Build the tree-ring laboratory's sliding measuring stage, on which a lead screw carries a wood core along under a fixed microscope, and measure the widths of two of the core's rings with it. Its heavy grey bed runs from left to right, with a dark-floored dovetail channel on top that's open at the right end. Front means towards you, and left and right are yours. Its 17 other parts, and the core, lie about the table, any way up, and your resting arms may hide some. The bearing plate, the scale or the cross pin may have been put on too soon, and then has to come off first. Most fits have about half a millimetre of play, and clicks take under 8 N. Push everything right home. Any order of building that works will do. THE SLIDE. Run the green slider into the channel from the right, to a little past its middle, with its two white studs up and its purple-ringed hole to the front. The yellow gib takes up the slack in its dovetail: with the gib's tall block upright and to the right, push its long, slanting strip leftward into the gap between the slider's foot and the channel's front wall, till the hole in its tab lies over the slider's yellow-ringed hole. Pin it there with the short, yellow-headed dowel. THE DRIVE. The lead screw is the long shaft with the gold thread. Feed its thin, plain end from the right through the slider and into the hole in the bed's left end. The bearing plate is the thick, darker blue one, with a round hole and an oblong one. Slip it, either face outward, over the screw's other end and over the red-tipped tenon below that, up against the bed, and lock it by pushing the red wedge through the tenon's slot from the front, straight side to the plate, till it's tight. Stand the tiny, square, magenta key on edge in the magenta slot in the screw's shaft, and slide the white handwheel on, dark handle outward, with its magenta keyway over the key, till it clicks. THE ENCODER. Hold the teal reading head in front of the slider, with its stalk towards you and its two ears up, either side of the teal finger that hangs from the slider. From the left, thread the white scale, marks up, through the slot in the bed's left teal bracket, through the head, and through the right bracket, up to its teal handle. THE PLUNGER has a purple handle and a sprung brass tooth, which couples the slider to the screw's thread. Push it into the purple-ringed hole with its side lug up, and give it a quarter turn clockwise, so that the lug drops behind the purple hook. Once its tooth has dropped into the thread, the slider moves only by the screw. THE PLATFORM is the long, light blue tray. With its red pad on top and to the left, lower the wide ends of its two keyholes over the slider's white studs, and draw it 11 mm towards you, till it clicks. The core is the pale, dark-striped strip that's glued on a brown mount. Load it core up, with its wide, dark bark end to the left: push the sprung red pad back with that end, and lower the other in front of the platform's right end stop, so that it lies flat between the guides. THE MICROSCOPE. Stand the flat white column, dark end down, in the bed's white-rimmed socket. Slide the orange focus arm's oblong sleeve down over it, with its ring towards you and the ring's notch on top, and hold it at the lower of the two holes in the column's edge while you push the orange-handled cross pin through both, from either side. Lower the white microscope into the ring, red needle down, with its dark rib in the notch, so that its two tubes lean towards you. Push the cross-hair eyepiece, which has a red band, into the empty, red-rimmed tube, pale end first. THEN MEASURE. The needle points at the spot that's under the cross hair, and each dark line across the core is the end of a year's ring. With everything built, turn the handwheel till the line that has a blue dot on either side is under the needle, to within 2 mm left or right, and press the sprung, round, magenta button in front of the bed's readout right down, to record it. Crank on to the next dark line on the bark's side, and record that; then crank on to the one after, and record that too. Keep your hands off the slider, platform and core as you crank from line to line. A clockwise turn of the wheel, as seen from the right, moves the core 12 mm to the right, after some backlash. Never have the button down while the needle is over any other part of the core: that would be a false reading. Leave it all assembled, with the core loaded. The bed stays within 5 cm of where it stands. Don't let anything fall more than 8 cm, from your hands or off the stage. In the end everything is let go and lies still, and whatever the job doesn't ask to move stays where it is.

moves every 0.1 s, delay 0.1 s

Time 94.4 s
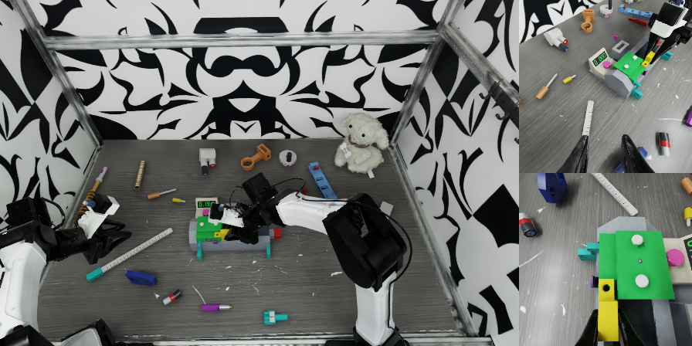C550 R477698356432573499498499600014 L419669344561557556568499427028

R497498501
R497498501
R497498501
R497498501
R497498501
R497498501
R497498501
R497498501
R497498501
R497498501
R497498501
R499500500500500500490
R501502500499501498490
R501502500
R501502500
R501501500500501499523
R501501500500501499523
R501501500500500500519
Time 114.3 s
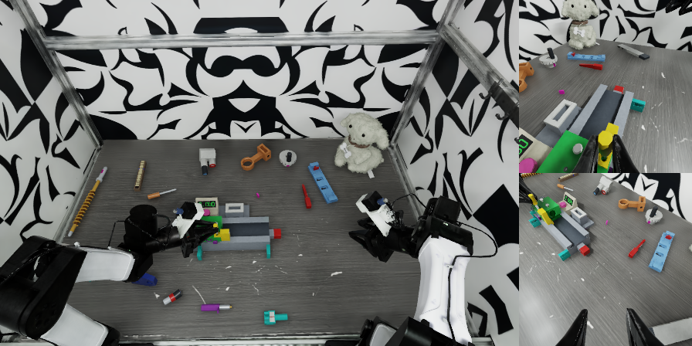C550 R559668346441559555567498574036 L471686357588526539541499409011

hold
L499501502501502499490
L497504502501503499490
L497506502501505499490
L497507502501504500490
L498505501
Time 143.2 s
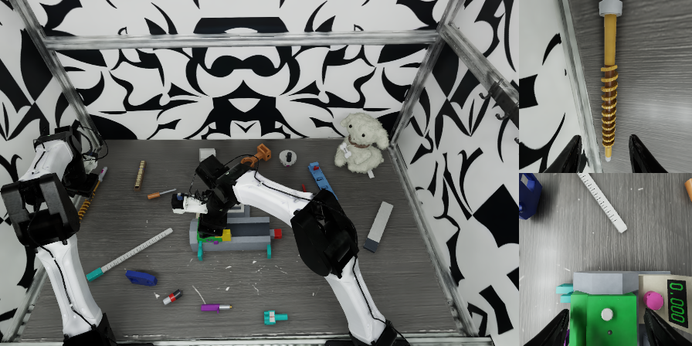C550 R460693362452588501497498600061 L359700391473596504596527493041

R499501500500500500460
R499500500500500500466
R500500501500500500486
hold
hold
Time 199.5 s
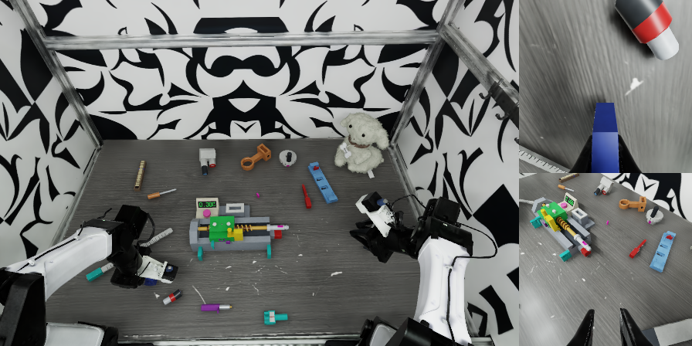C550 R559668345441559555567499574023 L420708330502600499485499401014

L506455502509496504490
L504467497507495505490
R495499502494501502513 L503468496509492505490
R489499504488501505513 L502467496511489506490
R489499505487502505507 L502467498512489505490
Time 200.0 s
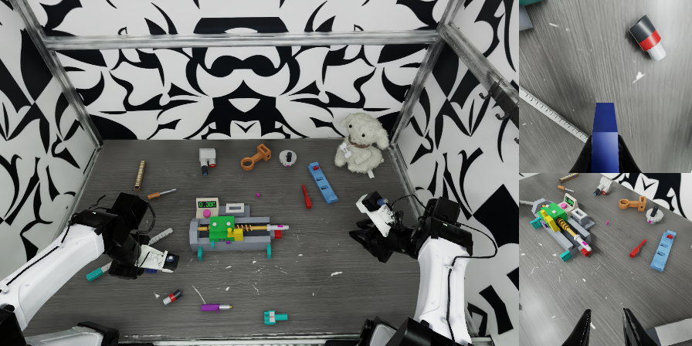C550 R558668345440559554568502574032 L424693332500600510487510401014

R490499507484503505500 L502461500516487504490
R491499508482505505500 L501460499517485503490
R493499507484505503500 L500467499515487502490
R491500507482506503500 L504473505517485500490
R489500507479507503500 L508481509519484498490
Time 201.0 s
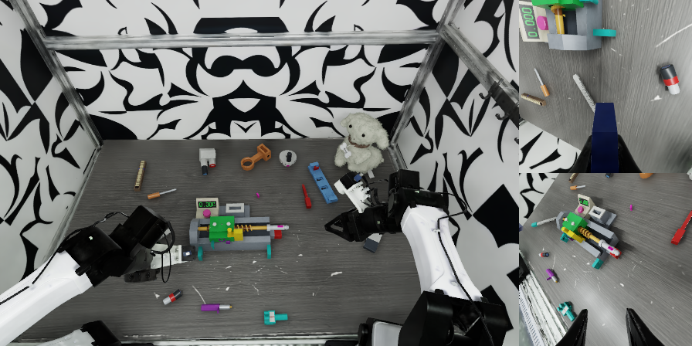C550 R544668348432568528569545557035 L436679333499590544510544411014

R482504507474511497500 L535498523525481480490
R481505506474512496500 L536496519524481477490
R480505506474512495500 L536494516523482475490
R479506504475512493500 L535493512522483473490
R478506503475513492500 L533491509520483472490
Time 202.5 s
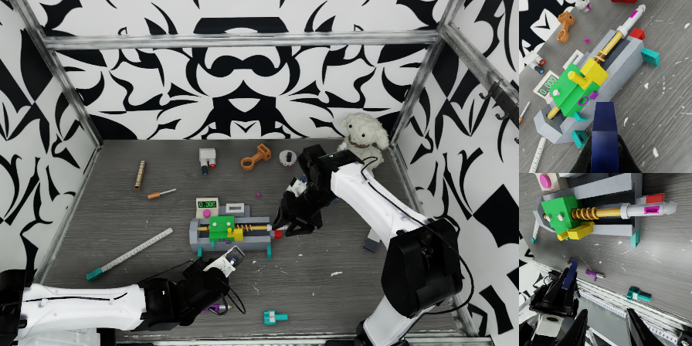C550 R513672346447583485585551485035 L477691334528556578568545442014

R484509499490510487500 L527494504509491473490
R483510497491510486500 L523494502507491472490
R485509497492511486500 L519491501507491471490
R484509498492511486500 L519494499506491472490
R485510497493509487500 L512492500506492478490
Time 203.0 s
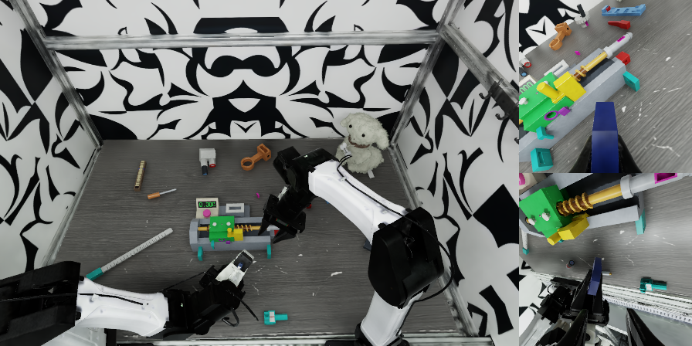C550 R504675343455586477587537469035 L487696333537547581579530447014

R490509498495508488500 L505486503506493483490
R493508499497507489500 L500482505505493486490
R494507500498506490500 L498485504505494489490
R494507501498505491500 L496488503504495492490
R495507502499504491500 L495489503504495493490
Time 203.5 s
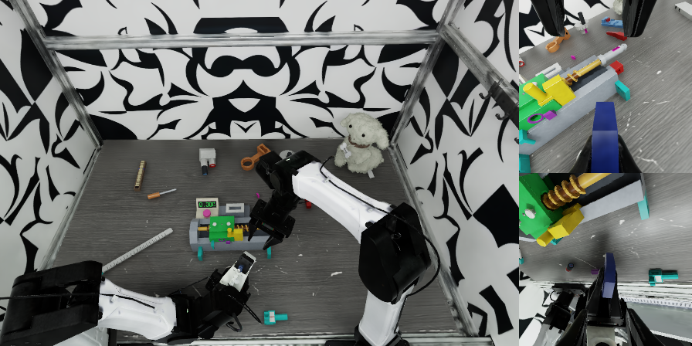C550 R499676340460588473587527459035 L490696333539541582583522449014

R495507502499503491500 L496491502503496494490
R496507502499503491500 L498491501503497495490
R498506503500502493500 L500492501502498496490
R501506504501501494500 L500495500
R502505505502500495500 L500497500
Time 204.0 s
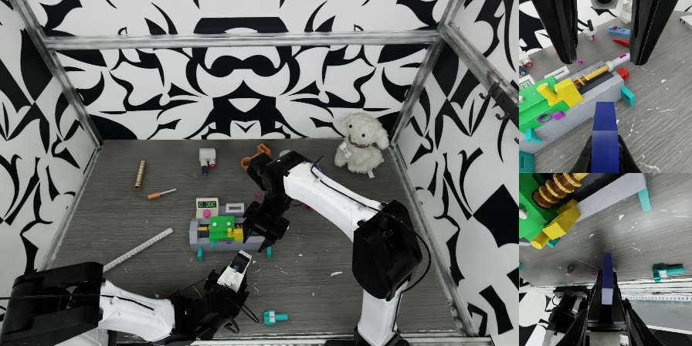C550 R496677339463589472586521454035 L489694334538536585586519453014

R502505505502499495500
R502505505502499495500
R502505505502499495500
R502504504502499496500
R502503502501499497500 L500502499
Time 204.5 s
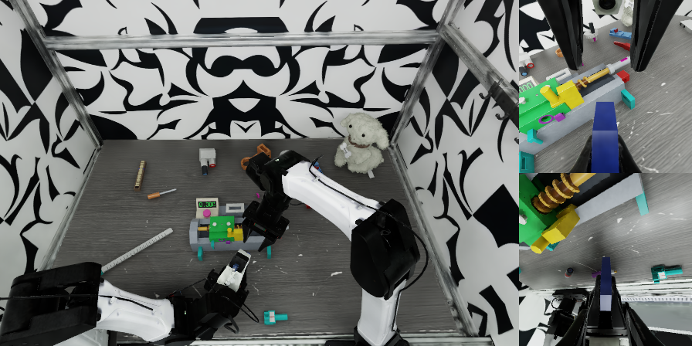C550 R496678340465590472587519454035 L489693334538535586587518454014

L500502499
L500502500
L500502500
L500502500
L500502500
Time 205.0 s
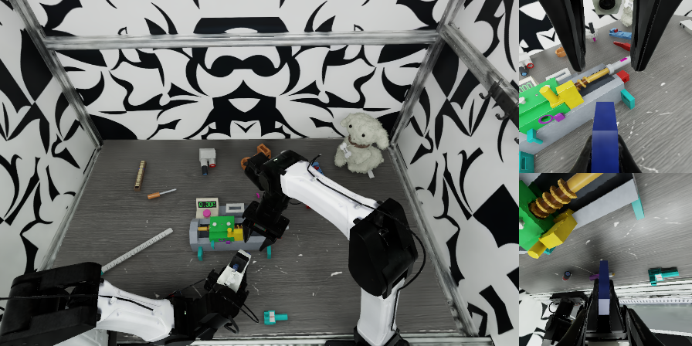C550 R497679340468591473587517454035 L489693334538535585587518454014

R495508497
R491514495
R490518495
R492521495
R494519498
R494517499
R494514499
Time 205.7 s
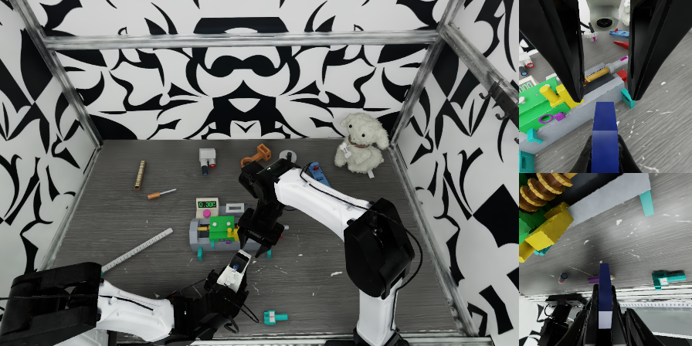C550 R494683338469591472588517456035 L489693334538536585587519454014

R496511500
R497511499
R498512499
R497514497
R498512497
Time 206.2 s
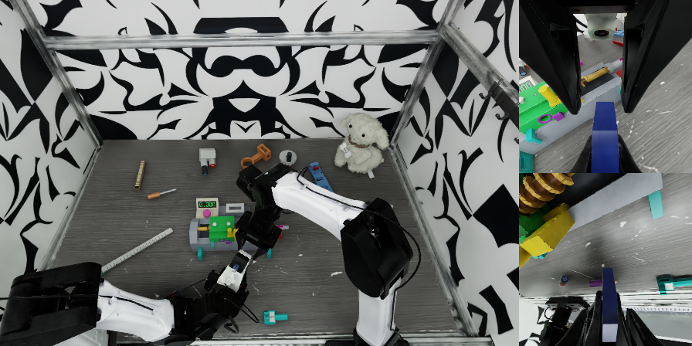C550 R492686338468591473588518456035 L490693334538536585587518453014

R498510498
R499507499
R500506500
R501506499
R501506499
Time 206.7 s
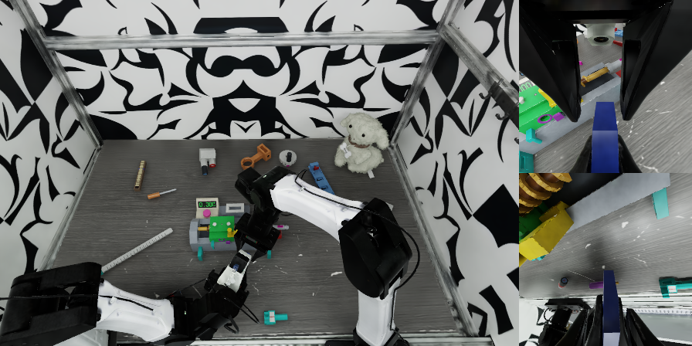C550 R492687337468591473588518455035 L490693334538536585587518453014

R501505499
R500502500
hold
R500500500499500500465
R500500500499500500465
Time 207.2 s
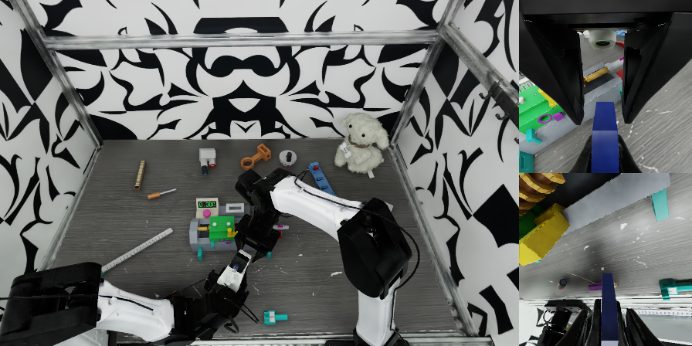C550 R492689337468591473588518455025 L489693334538536585587518454014

R500500500499500500486
R500499500499500501487
R500499500499500501487
R499499499499500501487
R499500499
hold
hold
R499499499
R499499499
R499499499
R499499499
R499499499
R499499499
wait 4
L500499500500501500515
L500499500500500500515
L500499500500500500513
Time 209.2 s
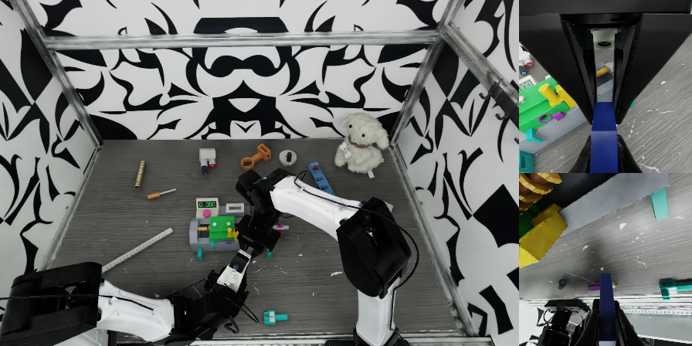C550 R492689337467590472587517454014 L490693334539536585586519453021

R502500502
R503501503503500497490 L498500501
R504501503503500497490 L498500501
R504501504503500497490
R503500503502500498490 L498500501
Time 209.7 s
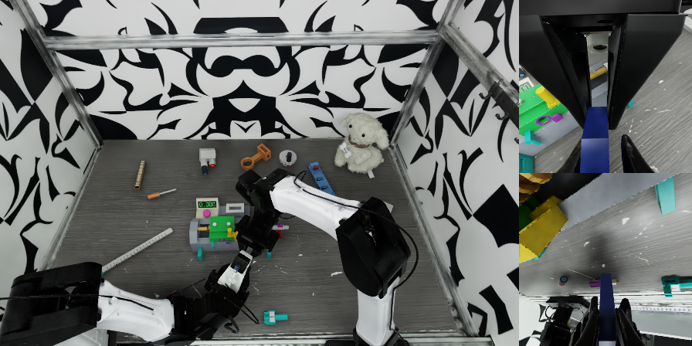C550 R491689336466589471587518454014 L490693334539536585586519452027

R502500502
hold
hold
hold
hold
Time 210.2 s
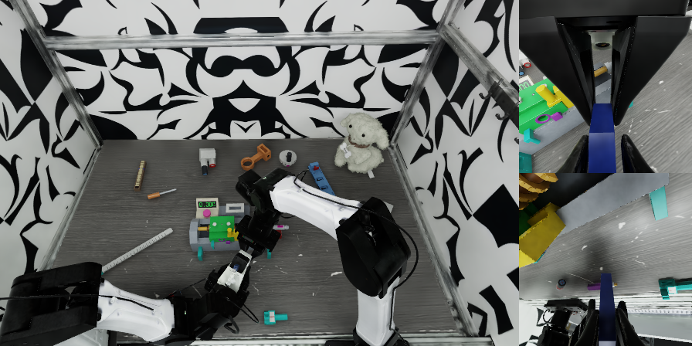C550 R492689337468590472587517454014 L490694334539536585586518453027

R499498501
R499498501
hold
hold
hold
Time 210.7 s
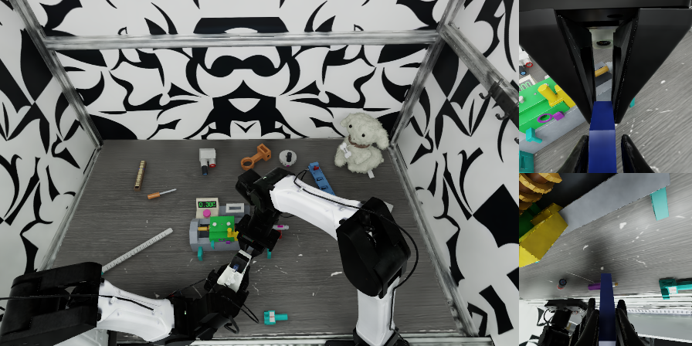C550 R492689337468590472587517455014 L489694334538536585586519453027

hold
R513494498503497499490 L499497496
R527487496506495498490 L497495492
R538481493509494497490 L495494488
R534482493508495498490 L496494490
R541488497509493495490 L489497488
R549497500509491492490 L483499485500498504500
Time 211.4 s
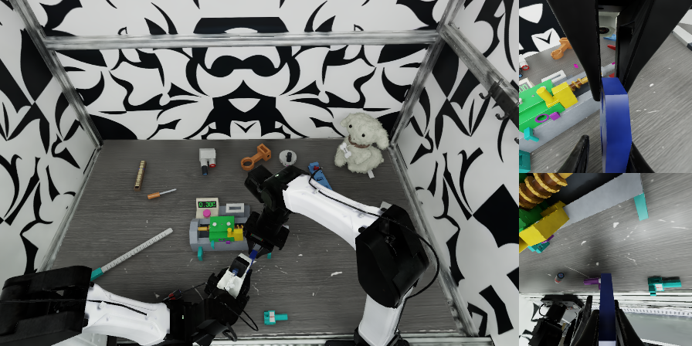C550 R497683337466591478589523461014 L491690330542535584586516451027

R551502500508491490490 L480500485500497505500
R556507508510490486490 L476501488500495506500
R555511515510489485490 L473505491499495507500
R546512522511488489490 L477506488498497507500
R544512524510487490490 L477508485496500509500
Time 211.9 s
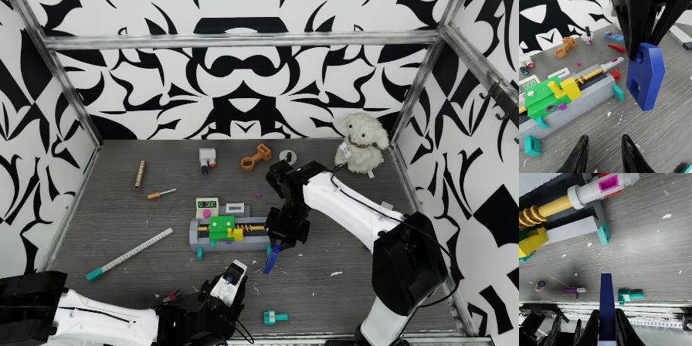C550 R513683342476596486594519471014 L488687324541536584586516451028

R543512524509487490490 L476511486495501511500
R543513524509486490490 L475512487493502512500
R531511516506489492490 L481511491495501510500
R531513516505489492490 L477512489493502512500
R534514517504489491490 L473513485491504513500
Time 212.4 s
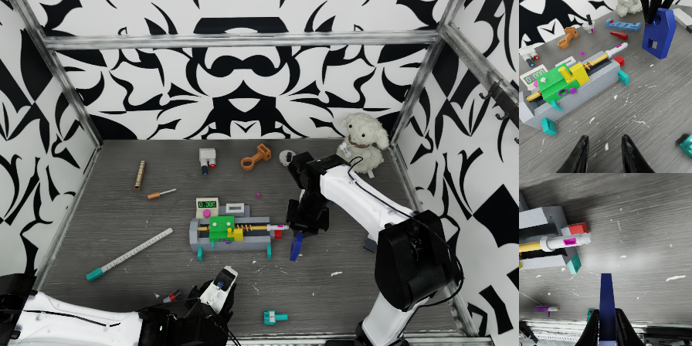C550 R526685350485599494598513483014 L481687320539542582584520450028

R540515520504488490490 L468510481489504514500
R534517523504489490490 L462509480487504515500
R523517524504489491490 L456512481487503519500
R513516524504490493490 L453513482487502519500
R496516527504492495490 L449514488486500522500
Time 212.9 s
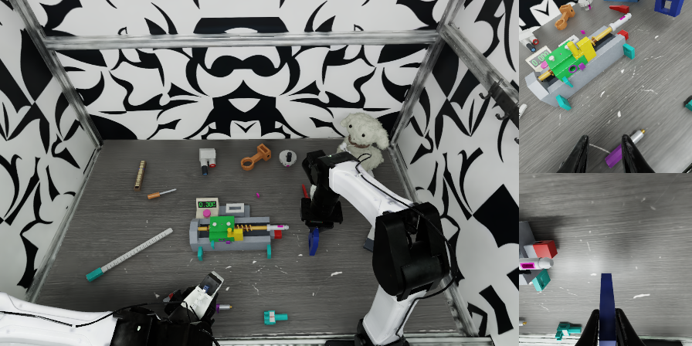C550 R538689357495600495600504494014 L471688315535555576580525445028

R482517529505494497490 L446514493484499523500
R483514524504497498490 L458512496487499519500
R482514519504498498490 L463513503485499518500
R484512516503500498490 L467514508482500519500
R483512517503500498490 L467511514477502516500
